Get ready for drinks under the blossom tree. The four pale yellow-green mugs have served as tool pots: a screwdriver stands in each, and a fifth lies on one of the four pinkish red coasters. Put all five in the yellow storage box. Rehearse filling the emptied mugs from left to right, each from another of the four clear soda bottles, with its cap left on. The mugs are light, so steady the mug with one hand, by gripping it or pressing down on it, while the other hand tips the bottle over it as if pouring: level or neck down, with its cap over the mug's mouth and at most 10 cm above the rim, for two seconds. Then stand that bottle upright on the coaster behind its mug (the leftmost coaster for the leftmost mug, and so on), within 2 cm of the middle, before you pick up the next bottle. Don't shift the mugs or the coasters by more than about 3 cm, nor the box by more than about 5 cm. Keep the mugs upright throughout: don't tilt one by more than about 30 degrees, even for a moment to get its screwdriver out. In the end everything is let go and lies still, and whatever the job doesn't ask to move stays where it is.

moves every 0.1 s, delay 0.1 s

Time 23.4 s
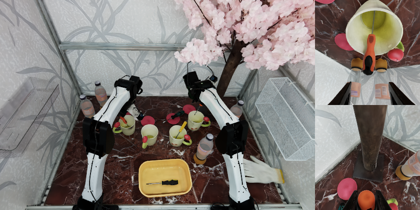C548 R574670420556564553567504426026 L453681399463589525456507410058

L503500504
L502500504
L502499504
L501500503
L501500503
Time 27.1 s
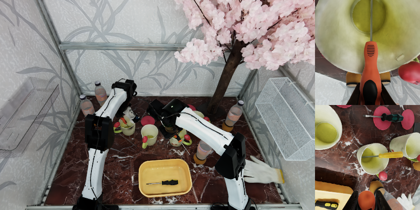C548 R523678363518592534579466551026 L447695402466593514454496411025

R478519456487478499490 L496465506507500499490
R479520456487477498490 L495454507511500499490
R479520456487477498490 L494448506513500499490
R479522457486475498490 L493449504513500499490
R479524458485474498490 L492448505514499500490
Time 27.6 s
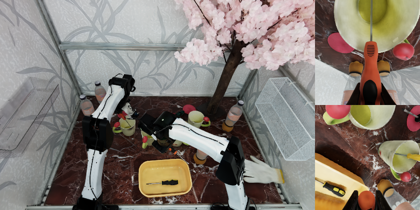C548 R514685349514596526561471574026 L446684403467592520454503411025

R479527461485473498490 L492454506513499500490
R478530463485473498490 L492461505512499501490
R478535466484472497490 L494473504509499501490
R477540467484472496490 L495481504507499501490
R478547469483471495490 L496486505506499501490
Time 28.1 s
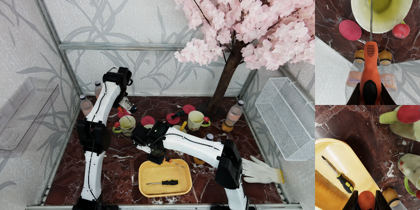C548 R505691338507598518534481592026 L445672403468590529454512412025

R479550469483471495490 L496489505505499501490
R482549471484472496490 L496489505505499501490
R485546473486475497490 L496489505505499501490
R490540476487480498490 L497489505505500501490
R494537480489485498490 L498490505504500501490
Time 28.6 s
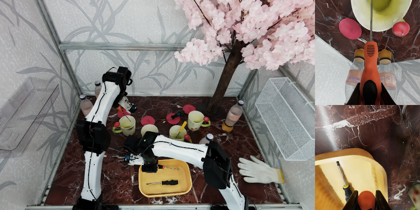C548 R497704331506599509504491599026 L444672403467590530454512412025

R497534483490489497490 L499493504503500500490
R500533484491492497490 L500496503
R501531484492493497490 L500502501
R503528484492494496490 L500503501
R503526484493496496490 L501503501
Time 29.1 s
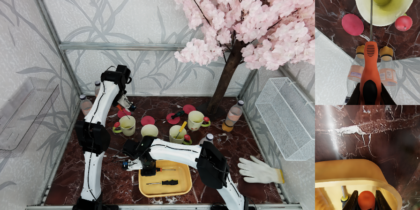C548 R495711330504600506494494600026 L444669404467588533454515412025

R504525485493497496490 L500503500
R506526485493497496490 L501503500
R507526485493497496490 L501503500
R507524485493498496490 L500503500
R507521486493498496490 L500503500
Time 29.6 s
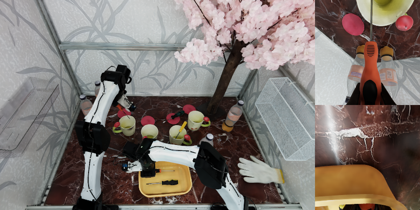C548 R495715329504600506493494600026 L444669404467588533454515412025

R506518486493498496490 L501503500
R507517486492498496490 L501503500
R508517485492498495490 L501503500
R508517485492498495490 L501502500
R508516487493498495490 L501502500
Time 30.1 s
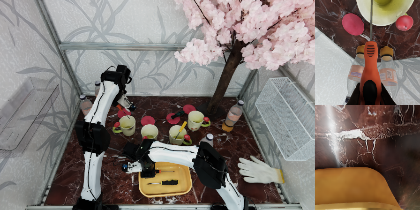C548 R494716329504600505492496600026 L444669404467588533454516412025

R506510490495499497490 L500502500
R503503494 L500502500
R501499497 L501502500
R501498499 L501502500
R501497500
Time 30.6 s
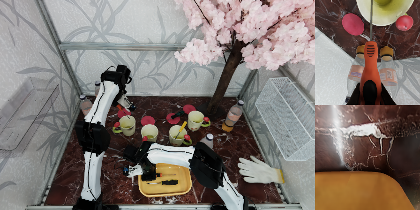C548 R496720326507600499491501600026 L444669404467588533454516412025

R501498501
R500498501
R500498501
R499498501
R499498501
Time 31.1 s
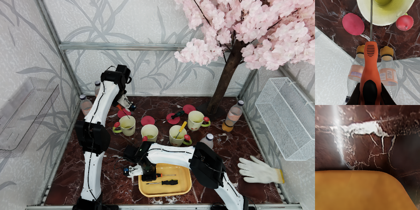C548 R496720325507600499491502600026 L444669404467588533454516413025

R499498501
R499498501
R499498501
R499498501
R499498501
R499498501501500500518 L500492497503500499490
R499498501501500500518 L499485495505500498490
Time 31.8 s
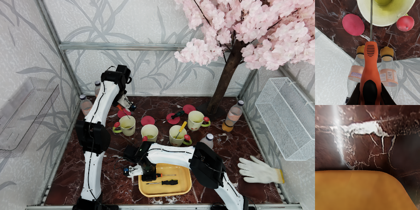C548 R496720325507600499491502600026 L444669404467588533454515412025

R499498501501500500516 L499476483505499495490
R498498502 L499465473506498491490
R497490501 L502460463506496487490
R496483499 L505464457504495484490
R496471497501499501500 L512478455500494482490
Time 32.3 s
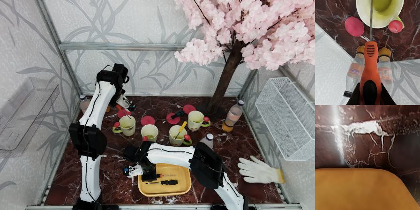C548 R496719326508600500491501600042 L445663398473589536456522413025

R498463495501498501500 L519490454497494481490
R505456496502496503500 L526500456495494482490
R511450498503494504500 L531503458494494482490
R520450501505490506500 L534504460495495482490
R525453503506487507500 L537505461495495482490
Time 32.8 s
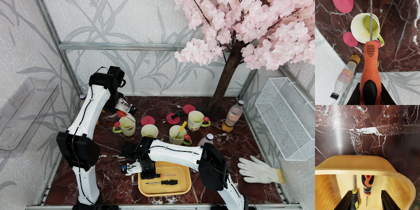C548 R495706325504600502487498599042 L451661383488595530467524409025

R532462504507485506500 L535507461495495483490
R534468506507484506500 L535507464496495484490
R535474509508483506500 L534509465497495485490
R534476511509482507500 L533510465497495486490
R533477513510481508500 L531511466498494487490
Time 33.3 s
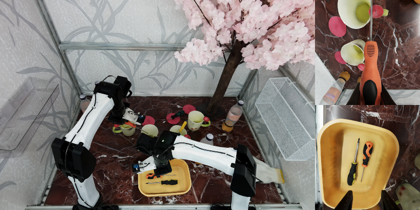C548 R508690325494599510470489595042 L463666369503598520474520405025

R532478514510480508500 L531511466498494487490
R530478517510480508500 L530512467498494487490
R529479518510479508500 L529513467498495488490
R527479520509479508500 L529514468497495488490
R525479520507479508500 L529515468497494489490
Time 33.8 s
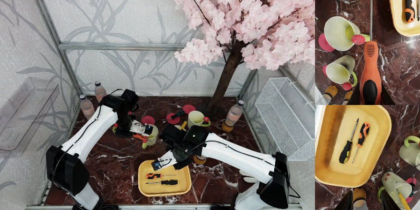C548 R523679331482597518453475585042 L474674356512598514480516403025

R521478522507479508500 L529516468497494489490
R518478522506479507500 L528516468497494489490
R515478524507479506500 L528517469497494489490
R512475527508480506500 L528517470497494489490
R509477532509482504500 L529518471497495489490
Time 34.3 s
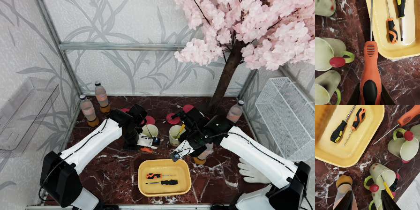C548 R534670341472594522440465572042 L483683343519598508485511402025

R506482536510485502500 L528519471497495489490
R501494540508488497507 L527520471498495489490
R498506543506491493507 L527520471498495489490
R497514545504495489506 L526520471498496489490
R499517546504499487500 L525520472497496489490
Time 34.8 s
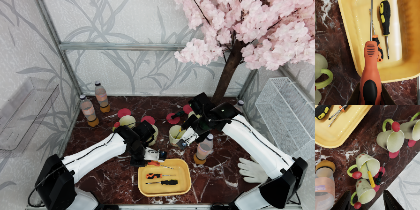C548 R536665356470592527431460560049 L492693331525597503489507401025

R502519546503503483500 L523521471497496489490
R506521545501506480500 L522521471497496489490
R509522545500508477500 L520523471497496489490
R511522541499509476500 L518522474497496489490
R512517528498508481500 L515515483498497490490
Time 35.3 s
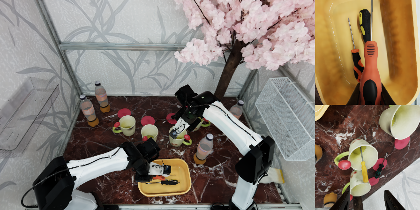C548 R535672373491595530425474561051 L498705318531595499491501400025

R513516520499507483500 L514511491500497491490
R513515515499506486500 L513508495501498492490
R511516515499506487500 L510510495500499493490
R508517515499505489500 L507511494500499495490
R507516511499504491500 L506510495499499496490
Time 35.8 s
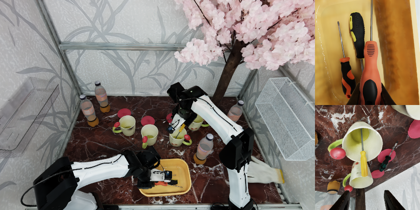C548 R537676382510595530426487566051 L501710315536593499493501400025

R506515508499503493500 L505509495499500496490
R505514506500503495500 L504508496500500497490
R504514506500503497500 L503508496
R504517506499502497500 L502508496
R504520506499502497500 L502508496
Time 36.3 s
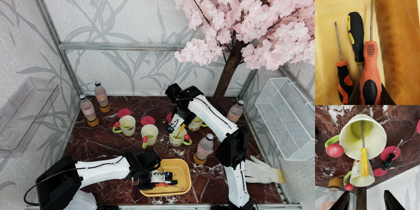C548 R538678384516594531426491567051 L502713315537593499493501400025

R504520507499502497500 L501507496
R504518506499502497500 L501505496
R503515506499502498500 L501504497
R503515505498502498500 L501503496
R503515504498502498500 L500503496
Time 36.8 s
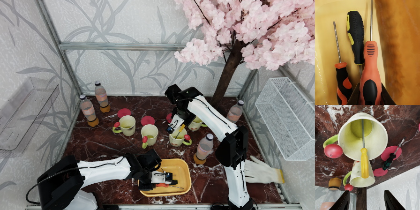C548 R539679385517594531426491567051 L502714315537593499494501400025

R502515504498502498500 L500502496
R502512503
R502508502 L502498499
R502504501 L502498500
R502501501 L501498500
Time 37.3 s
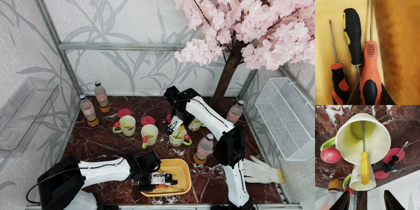C548 R539683385519594529427494568051 L502716314538593499494501400025

hold
hold
hold
hold
hold
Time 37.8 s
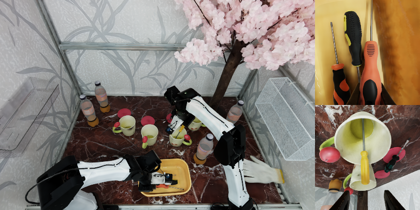C548 R539683386519594529427494568051 L502715314539592499493501400025

hold
R502506502498500499500 L499500500500500500518
R504513504496500498500 L499500500500500500518
R506522507494500498500 L499500500500500500516
R507526508495500498500
R504521507497499499500 L499493502
R502516505 L500486504
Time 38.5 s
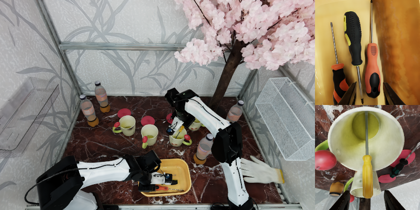C548 R542691388523594524429500571051 L502715314539592499493501400041

R499511504 L500473507
R499509504 L503462513
R498505503 L504457522501498497500
R498502502 L501460526501497496500
R498500501 L498469530501495496500
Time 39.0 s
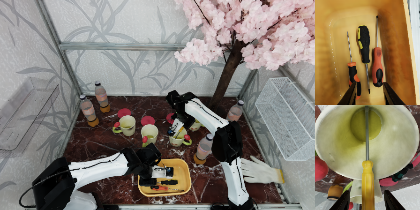C548 R543695389524594524429500571051 L504704318541591500495502400041

R498500500 L498474533501495495500
R498500500 L500477537502495494500
R498500500 L501479540503495492500
R498499499499498501482 L502482542503496492500
R499499499499499501482 L502484543503496491500
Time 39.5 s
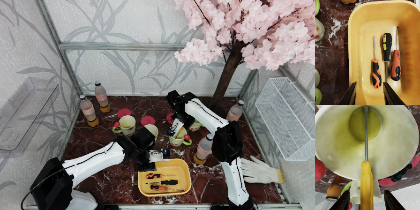C548 R543695389523594524428500570047 L502696332548588507506504400041

R499499500499499501460 L505481546504496490500
R499499500500500501467 L506479547504496489500
R499499500500500500484 L507478547504497488500
R499499501500500500485 L507479548503497487500
R499499501500500500485 L507481548503497486500
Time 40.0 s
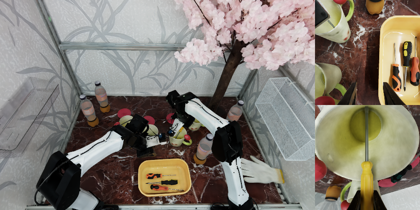C548 R543695389523595524428500569017 L500691348556582513516505401041

L508482548503496486500
R500493502501500501490 L509485549503496486506
R500487502502500501490 L509486550502495486506
R502477503504500502490 L509489552502494487507
R503469504505500502490 L509491552501494488500
